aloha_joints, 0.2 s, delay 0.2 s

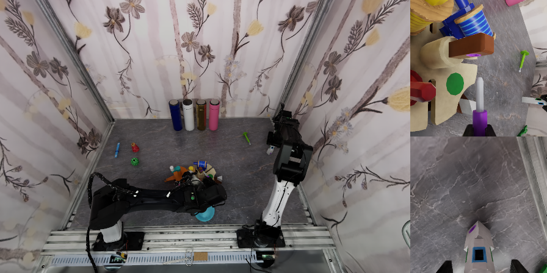R joints -19 123 104 -56 1 1, 450 -462 85, 24 -10 -97, -35 -94 1, 47. L joints -75 105 69 -19 -46 -114, 223 -89 122, 80 -23 -56, 39 -50 77, 10. Camera -141 -59 877, 64 -1 -77, -2 -100 0
[-1.312, 1.826, 1.206, -0.328, -0.799, -1.984, 0.10, -0.340, 2.145, 1.808, -0.976, 0.017, 0.011, 0.47]

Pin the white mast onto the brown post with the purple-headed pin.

[-1.312, 1.826, 1.206, -0.328, -0.799, -1.984, 0.00, -0.340, 2.145, 1.808, -0.973, 0.017, 0.010, 0.03]
